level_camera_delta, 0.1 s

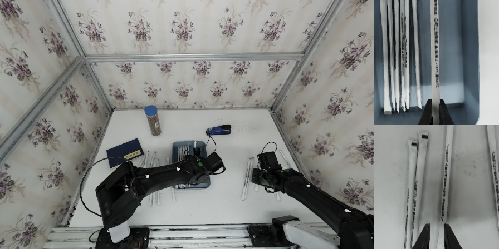R 343 753 295, 10 92 37, 95 2 -31, 16. L 42 720 298, 2 93 38, 100 -2 -1, 7. Camera 789, 0 76 65, 100 0 0

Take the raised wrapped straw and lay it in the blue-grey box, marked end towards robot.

R510502505503507496501 L492495505504495504498
